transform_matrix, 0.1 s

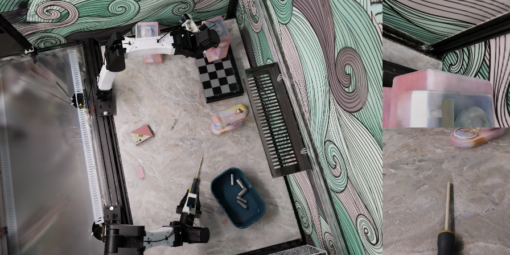R 355 -198 83, 32 88 -34, 94 -35 -2, 39. L 494 458 245, 38 75 -54, 69 16 71, 7. Camera 343 -236 1417, 3 23 -97, 99 -13 0
right matrix: 0.135 0.937 0.321 0.355 0.314 -0.348 0.883 -0.198 0.940 -0.018 -0.342 0.083; gripper: 0.039
left matrix: -0.613 0.691 0.383 0.494 0.644 0.157 0.749 0.458 0.458 0.705 -0.541 0.245; gripper: 0.007

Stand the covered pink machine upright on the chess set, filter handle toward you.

right matrix: 0.134 0.945 0.300 0.345 0.369 -0.328 0.870 -0.193 0.920 -0.006 -0.392 0.083; gripper: 0.046
left matrix: -0.608 0.697 0.380 0.494 0.650 0.162 0.742 0.457 0.456 0.698 -0.552 0.242; gripper: 0.022
